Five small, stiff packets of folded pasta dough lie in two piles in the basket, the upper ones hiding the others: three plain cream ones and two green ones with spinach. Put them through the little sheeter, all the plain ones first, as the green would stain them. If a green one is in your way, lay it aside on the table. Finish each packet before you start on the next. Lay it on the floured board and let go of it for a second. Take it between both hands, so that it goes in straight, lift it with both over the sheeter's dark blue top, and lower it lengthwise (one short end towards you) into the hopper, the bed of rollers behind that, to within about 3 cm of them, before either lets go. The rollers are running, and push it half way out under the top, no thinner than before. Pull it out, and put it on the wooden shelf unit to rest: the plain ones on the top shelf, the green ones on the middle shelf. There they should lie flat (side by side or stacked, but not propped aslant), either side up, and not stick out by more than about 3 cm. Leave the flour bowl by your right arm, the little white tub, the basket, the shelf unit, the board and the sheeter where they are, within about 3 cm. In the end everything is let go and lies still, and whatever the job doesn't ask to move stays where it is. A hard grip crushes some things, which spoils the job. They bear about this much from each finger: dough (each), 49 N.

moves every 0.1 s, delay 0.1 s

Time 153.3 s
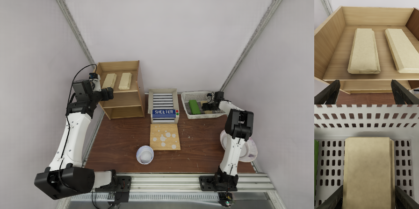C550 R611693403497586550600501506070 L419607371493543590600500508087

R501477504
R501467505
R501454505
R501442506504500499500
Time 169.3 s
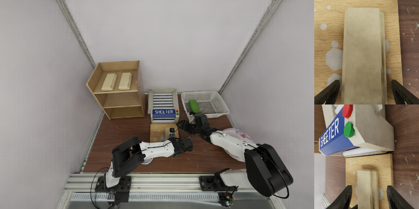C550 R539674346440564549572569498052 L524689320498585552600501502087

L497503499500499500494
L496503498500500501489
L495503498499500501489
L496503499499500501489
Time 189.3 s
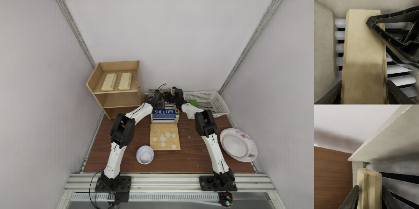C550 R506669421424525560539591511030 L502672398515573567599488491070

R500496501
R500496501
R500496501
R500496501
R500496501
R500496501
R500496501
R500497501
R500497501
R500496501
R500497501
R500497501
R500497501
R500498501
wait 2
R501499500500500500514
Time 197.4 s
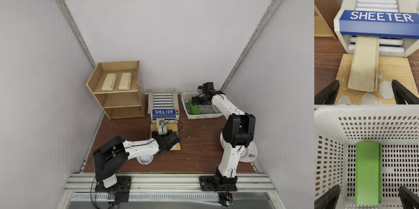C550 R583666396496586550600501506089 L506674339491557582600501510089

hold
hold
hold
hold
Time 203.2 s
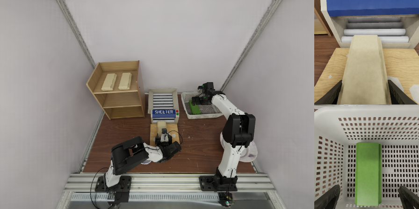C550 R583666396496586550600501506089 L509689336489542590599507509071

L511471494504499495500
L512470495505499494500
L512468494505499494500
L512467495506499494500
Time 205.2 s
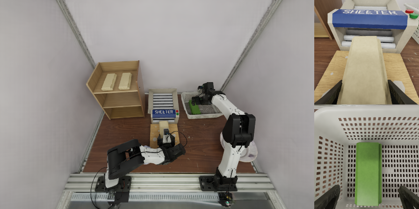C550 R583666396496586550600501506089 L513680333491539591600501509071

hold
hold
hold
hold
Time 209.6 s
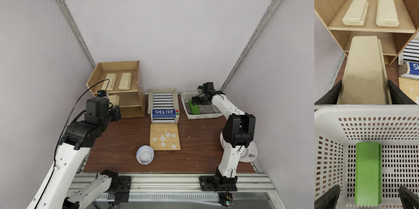C550 R583666396496586550600501506090 L434608337479557580598506521071

L492466517504516494500
L495468519505516495500
L502470518506516495500
L506472520508516495500
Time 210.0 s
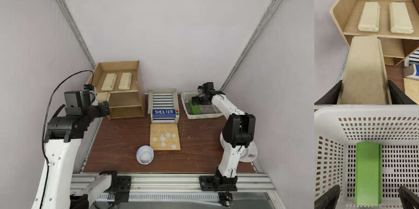C550 R583666396496586550600501506090 L423603338480561577598506521071

L508474521509516495500
L507474522510515495500
L508474522510514495500
L510473521511513496500
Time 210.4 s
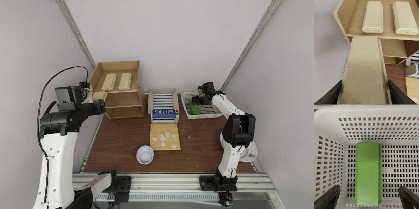C550 R583666396496586550600501506090 L419603340482563575598505519071

L513473521512513496500
L512474521512513496500
L510474521512512496500
L509474522512512496500
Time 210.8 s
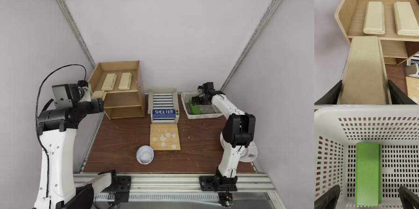C550 R583666396496586550600501506090 L418602341483564575598505518071

L511474522513512496500
L514474520513512496500
L515473519513512496500
L516473518513512497500
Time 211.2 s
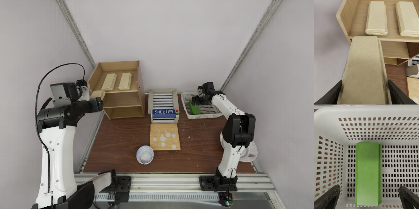C550 R583666396496586550600501506090 L416602342483564575598505518071

L516473518513511497500
L515473518513511497500
L515473518513511496500
L515475517513511496500
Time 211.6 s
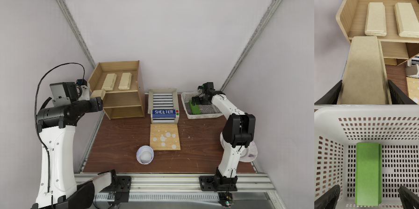C550 R583666396496586550600501506090 L417601343485563576599504516071

L514479515511510497500
L512483513509508498500
L509487510507506498500
L507491507505504498500
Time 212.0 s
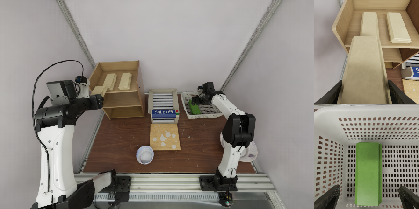C550 R583666396496586550600501506090 L419597345491558581599501511071

L505495504503503499500
L502498501
hold
hold
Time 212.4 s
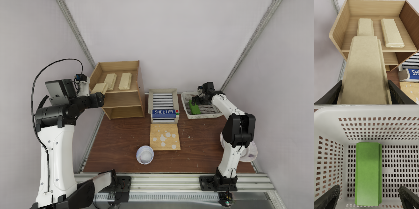C550 R583666396496586550600501506090 L420596347494555583600500508071

hold
hold
hold
hold
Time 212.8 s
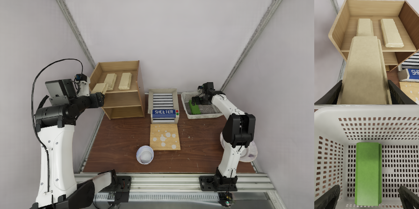C550 R583666396496586550600501506090 L421596347494555583600500507071

hold
hold
hold
hold
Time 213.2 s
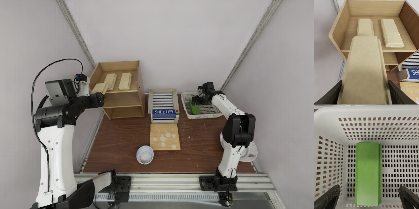C550 R583666396496586550600501506090 L420596347494555583600500508071

hold
hold
hold
hold
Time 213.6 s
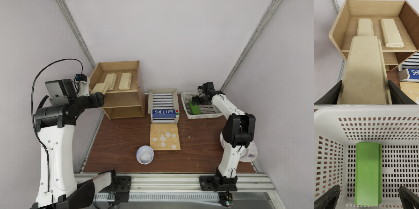C550 R583666396496586550600501506090 L420596347494555583600500508071

hold
hold
L503502505
L506502510501500500500
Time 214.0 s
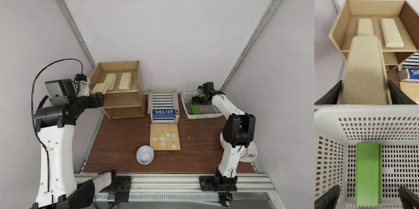C550 R583666396496586550600501506090 L420596347493555583600500508071

L511503519
L515503526503500499500
L517502535504499499500
L517501539505498499500
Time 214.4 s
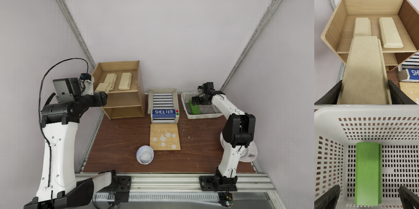C550 R583666396496586550600501506090 L425598352495556582600501506071

L516500541506498499500
L516498542507497500500
L516494541508497500500
L517490541510497500500
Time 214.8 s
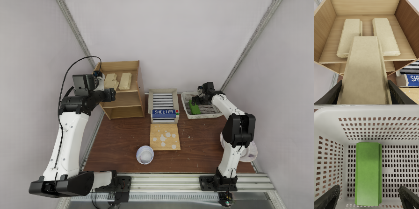C550 R583666396496586550600501506090 L430602362496557582600501505071

L517489541510497499500
L517489541510497499500
L517489541510497499500
L518490540509497499500
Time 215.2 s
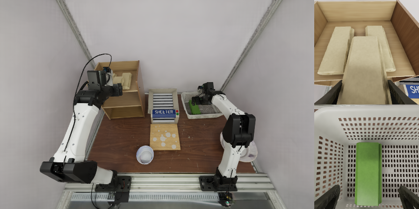C550 R583666396496586550600501506090 L437603374496554584600501504071

L516491538509497499500
L514491534508497499500
L510491528508497499500
L506492522507497499500
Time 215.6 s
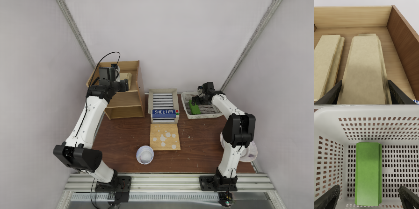C550 R583666396496586550600501506090 L443605386496551586600501504071

L503493518507497499500
L502494515506497499500
L502495514506497499500
L502495512505498499500
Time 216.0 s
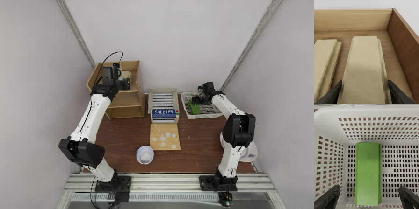C550 R583666396496586550600501506090 L443606390495549587600501505071

L502496511504498499500
L502498511504498499500
L502500511503498499500
L502500509503498499500
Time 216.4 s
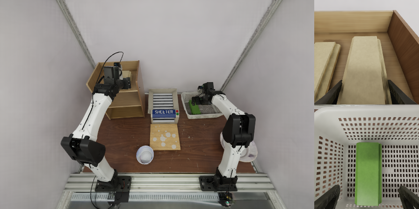C550 R583666396496586550600501506090 L443606393495548588600501505071

L501499507503498499500
L501499505
L501499504
L502499504
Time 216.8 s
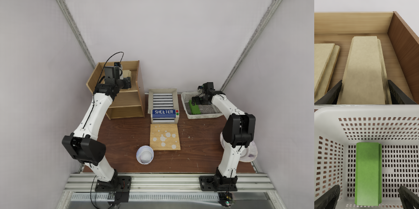C550 R583666396496586550600501506090 L444606394495547588600501505071

L502499504
L501499503
L502499502
hold
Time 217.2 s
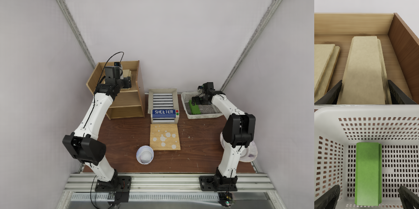C550 R583666396496586550600501506090 L444606395494546589600500507071

hold
hold
L499502500
L499503499
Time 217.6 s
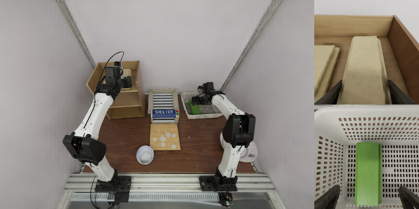C550 R583666396496586550600501506090 L444605395494545589600500507071

L499503499
L500502499
hold
hold
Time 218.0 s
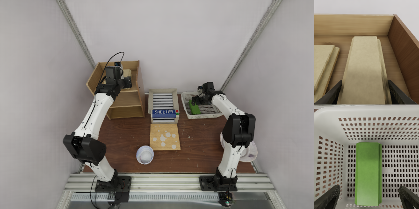C550 R583666396496586550600501506090 L444606395494545589600500507071

hold
hold
hold
hold
